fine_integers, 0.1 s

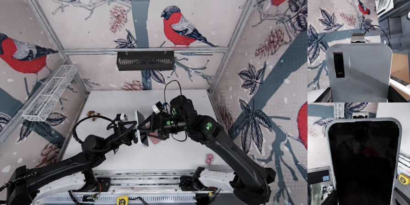R 131 -18 398, 2 92 -38, 11 -38 -92, 74. L 153 8 390, 31 -86 40, -13 38 92, 75. Camera -127 -60 883, 64 1 -76, -1 -100 -1
13083,-1802,39830,-19633,-938,-941,7447,15273,811,39047,11469,2081,2976,7475

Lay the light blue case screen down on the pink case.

13214,-1755,39784,-17592,-68,-1151,6776,15390,641,39299,13664,1531,2498,6853
